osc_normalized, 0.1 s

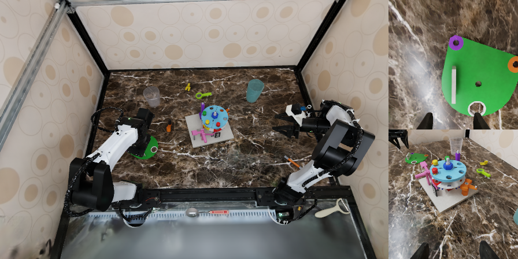R 272 -294 177, 35 86 -37, 93 -37 1, 55. L 204 299 82, 8 24 -97, 95 -32 0, 43. Camera -150 43 923, 47 1 -88, -2 -100 -2

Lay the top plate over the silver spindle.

[0.000, 0.000, 0.000, 0.000, 0.000, 0.000, -0.20, 0.000, 0.017, -0.056, 0.001, 0.000, 0.006, 0.19]
